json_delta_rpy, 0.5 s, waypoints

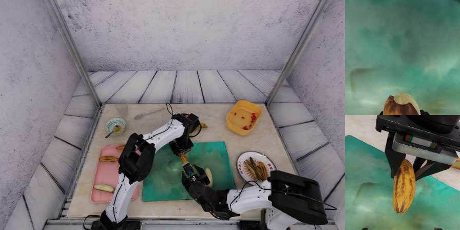R 222 -8 107, 88 32 -35, 43 -86 28, 52. L 326 29 77, 0 0 -100, 42 -91 0, 24. Camera -133 63 888, 66 1 -75, 0 -100 -1

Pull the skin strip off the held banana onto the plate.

{"right": {"position": {"x": 27.0, "y": 16.4, "z": 4.5}, "rotation": {"roll": -1.4, "pitch": 3.1, "yaw": -2.1}, "grip": 0.61}, "left": {"position": {"x": -0.1, "y": 0.1, "z": 0.0}, "grip": 0.27}}
